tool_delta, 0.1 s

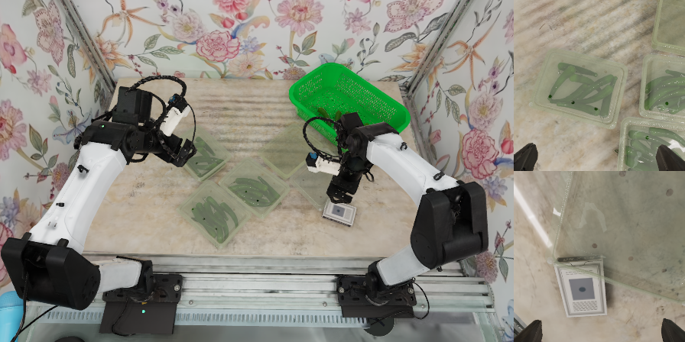R 240 778 406, -5 100 3, 44 0 90, 89. L -193 656 468, 33 80 51, 83 1 -56, 90. Camera 885, 1 86 51, 100 -1 0

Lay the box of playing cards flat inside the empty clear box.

R477489494500495494501 L500500500500500500501
